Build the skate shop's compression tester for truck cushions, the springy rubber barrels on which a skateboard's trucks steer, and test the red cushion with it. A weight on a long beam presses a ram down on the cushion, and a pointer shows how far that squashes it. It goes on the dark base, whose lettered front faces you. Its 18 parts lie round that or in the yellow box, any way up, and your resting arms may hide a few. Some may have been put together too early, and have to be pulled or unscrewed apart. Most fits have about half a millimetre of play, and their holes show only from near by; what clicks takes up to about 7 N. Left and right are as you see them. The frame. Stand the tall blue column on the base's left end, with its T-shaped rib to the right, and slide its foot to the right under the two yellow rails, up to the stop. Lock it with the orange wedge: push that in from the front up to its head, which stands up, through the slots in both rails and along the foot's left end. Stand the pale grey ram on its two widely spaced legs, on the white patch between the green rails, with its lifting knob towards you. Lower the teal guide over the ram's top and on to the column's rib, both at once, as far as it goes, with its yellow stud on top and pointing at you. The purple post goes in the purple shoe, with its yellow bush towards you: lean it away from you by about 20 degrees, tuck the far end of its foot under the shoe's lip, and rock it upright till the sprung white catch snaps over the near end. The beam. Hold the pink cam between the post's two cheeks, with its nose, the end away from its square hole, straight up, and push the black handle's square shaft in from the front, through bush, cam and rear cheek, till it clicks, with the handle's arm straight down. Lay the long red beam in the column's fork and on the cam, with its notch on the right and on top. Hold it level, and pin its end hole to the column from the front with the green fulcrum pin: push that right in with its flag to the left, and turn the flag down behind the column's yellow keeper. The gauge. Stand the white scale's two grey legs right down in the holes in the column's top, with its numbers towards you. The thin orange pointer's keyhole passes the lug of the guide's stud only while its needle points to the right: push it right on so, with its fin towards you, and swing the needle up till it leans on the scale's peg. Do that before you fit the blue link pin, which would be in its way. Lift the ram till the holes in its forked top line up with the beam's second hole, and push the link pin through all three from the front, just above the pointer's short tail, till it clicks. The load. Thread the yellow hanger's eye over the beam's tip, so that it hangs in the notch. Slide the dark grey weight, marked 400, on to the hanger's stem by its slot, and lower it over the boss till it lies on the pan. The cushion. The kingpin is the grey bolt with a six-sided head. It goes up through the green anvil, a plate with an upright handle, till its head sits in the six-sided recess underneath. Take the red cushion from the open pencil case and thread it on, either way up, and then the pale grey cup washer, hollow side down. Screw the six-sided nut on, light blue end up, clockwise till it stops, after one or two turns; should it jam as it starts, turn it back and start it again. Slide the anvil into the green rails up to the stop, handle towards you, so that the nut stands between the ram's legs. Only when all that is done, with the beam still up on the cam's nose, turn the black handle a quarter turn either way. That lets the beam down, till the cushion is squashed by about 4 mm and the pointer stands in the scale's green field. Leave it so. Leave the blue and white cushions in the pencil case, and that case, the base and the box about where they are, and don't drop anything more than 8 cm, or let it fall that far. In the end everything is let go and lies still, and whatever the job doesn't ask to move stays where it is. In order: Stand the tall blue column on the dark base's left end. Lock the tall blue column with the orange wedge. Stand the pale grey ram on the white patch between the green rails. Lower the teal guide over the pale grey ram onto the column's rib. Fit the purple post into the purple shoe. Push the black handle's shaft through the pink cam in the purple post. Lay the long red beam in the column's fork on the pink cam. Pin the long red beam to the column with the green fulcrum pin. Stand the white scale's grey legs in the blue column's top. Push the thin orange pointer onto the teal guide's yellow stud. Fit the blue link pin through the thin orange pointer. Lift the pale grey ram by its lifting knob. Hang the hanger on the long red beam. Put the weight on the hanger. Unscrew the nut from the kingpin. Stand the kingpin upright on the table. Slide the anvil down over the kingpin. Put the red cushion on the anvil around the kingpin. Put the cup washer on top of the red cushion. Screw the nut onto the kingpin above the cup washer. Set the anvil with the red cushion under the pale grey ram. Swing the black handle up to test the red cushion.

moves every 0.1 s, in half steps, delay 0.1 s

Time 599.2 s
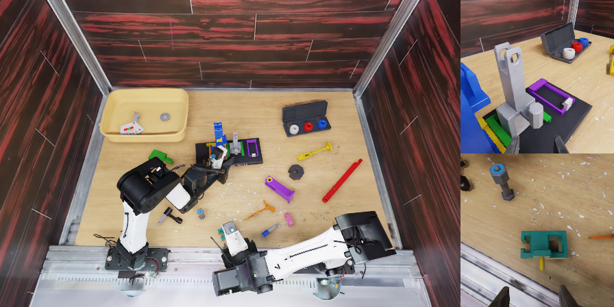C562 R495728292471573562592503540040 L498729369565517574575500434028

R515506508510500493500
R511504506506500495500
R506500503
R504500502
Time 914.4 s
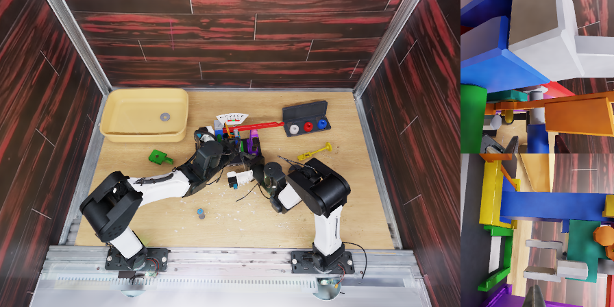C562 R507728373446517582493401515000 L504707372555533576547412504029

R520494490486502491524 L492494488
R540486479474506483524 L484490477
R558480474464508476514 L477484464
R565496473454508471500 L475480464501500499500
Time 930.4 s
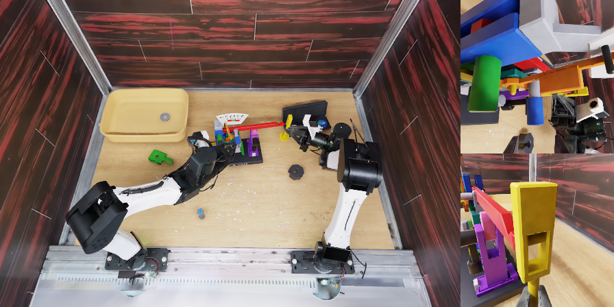C562 R549717391410500543543498590008 L500704366556533576546411504029

hold
R496502501499502499500
R490502498499502496500
R486502499
R483496499
R490486501504502496500
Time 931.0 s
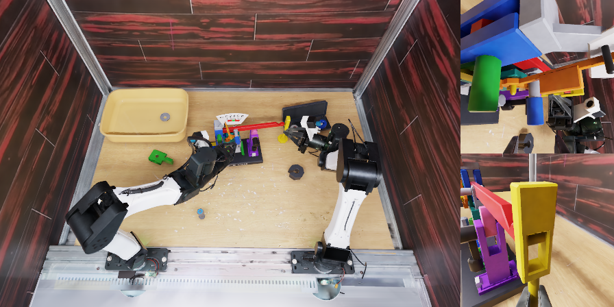C562 R548719390410502544544501590008 L500704366556533576546411504029

R496482501506502497500
R501478501506502497500
R501476501509502498500
R501476501509502498500
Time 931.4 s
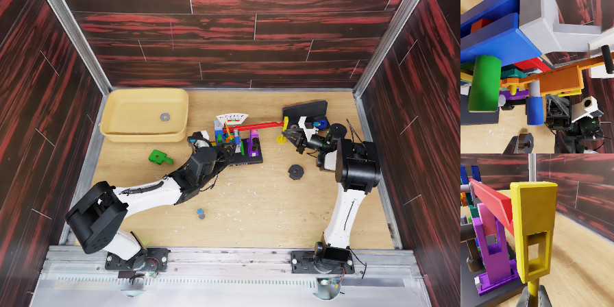C562 R547720390410503544544502590008 L500704366556533576546411504029

R501474501509502498500
R500476500509500498500
R500482500
R500494500
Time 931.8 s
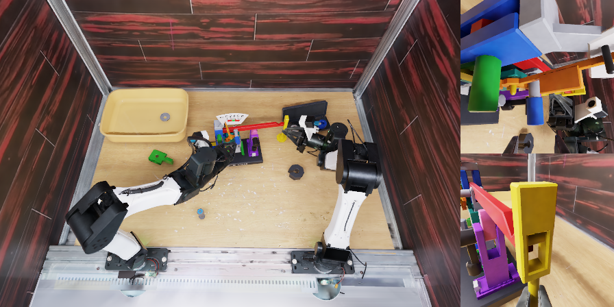C562 R547718391411502545545499589008 L500704366556533576546411504029

hold
hold
hold
hold
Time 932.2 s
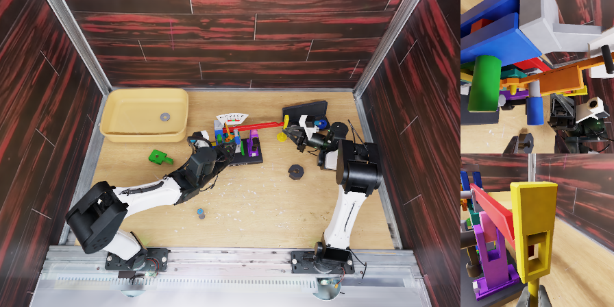C562 R547717391411502545545497589008 L500704366556533576546411504029

R500502500
R497502500
R496500501500498500500
R494500500500496500500
R494500500
R493500501501496499500
R494498503
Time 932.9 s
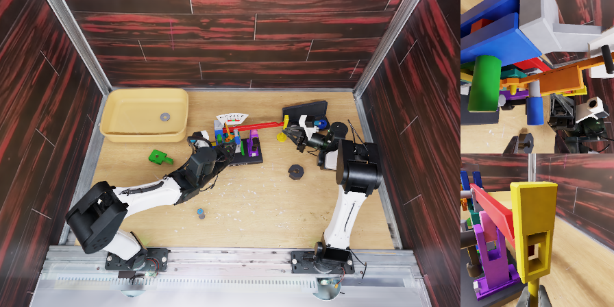C562 R546717390410503545544498590008 L500704366556533576546411504029

R494498503
R496496501
R496496501
R497496500
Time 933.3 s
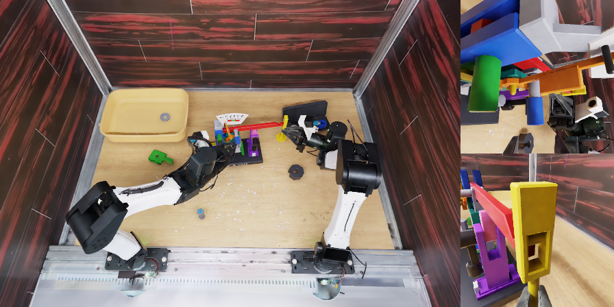C562 R546718391410503544544498590008 L500704366556533576546411504029

hold
hold
hold
hold
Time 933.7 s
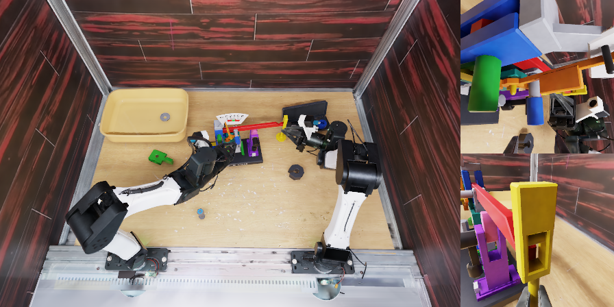C562 R546717391410503543543497590008 L500704366556533576546411504030

hold
R496500501500498500500
R492500500499496499500
R487500498499494499500
R487502498
R487500498500496500500
R487498498501496499500
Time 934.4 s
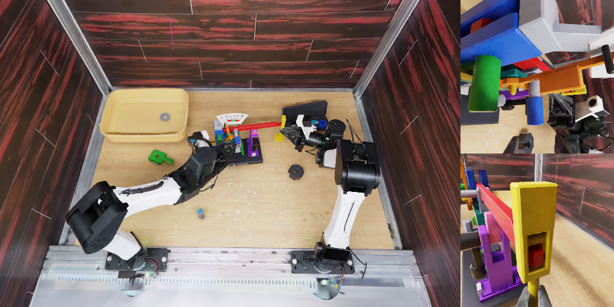C562 R544717390409503540540497591008 L500704366556533576546411504029

R485498498501494499500
R480498496501492499500
R480498496501494499500
R483498496
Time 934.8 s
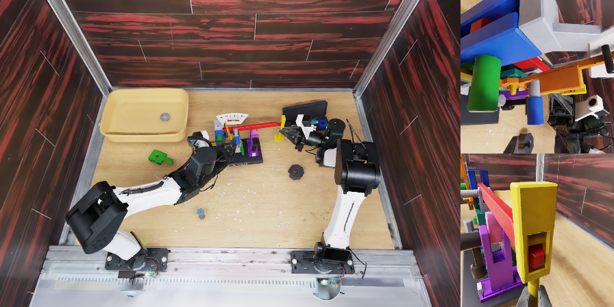C562 R544717390408503539539497592008 L500704366556533576546411504029

R483498496
R483498496
R483498496
R483498496
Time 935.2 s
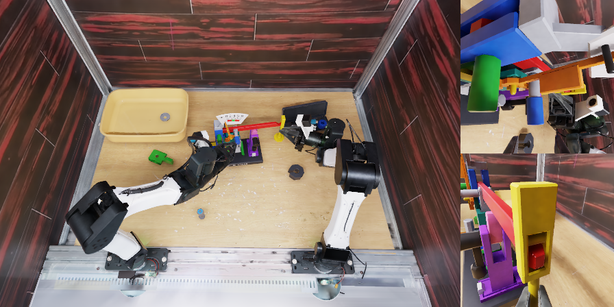C562 R544717390408504539539497592008 L500704366556533576546411504030

R486498497
R487498498
R487498498
R489498497
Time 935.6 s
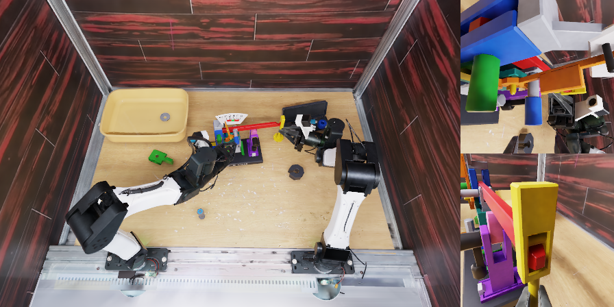C562 R543717390408504539539497592008 L500704366556533576546411504030

R492498497
R496498498501496499500
R500498497500494497500
R503496497500494497500
R503496497
R504496499
